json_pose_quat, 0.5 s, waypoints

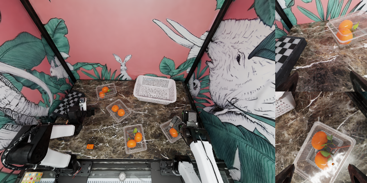R 210 -338 136, 49 -15 -86, -56 -81 -17, 94. L 385 321 84, 90 10 -41, 4 -99 -14, 94. Camera -52 -59 798, 64 -1 -77, 0 -100 1
{"right": {"position": [0.210, -0.338, 0.136], "rotation": [0.005, -0.914, 0.307, -0.267], "gripper": 0.094}, "left": {"position": [0.385, 0.321, 0.084], "rotation": [0.072, -0.841, 0.021, -0.536], "gripper": 0.094}}

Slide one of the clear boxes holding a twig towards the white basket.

{"right": {"position": [0.185, -0.343, 0.140], "rotation": [-0.018, -0.968, 0.144, -0.204], "gripper": 0.080}}
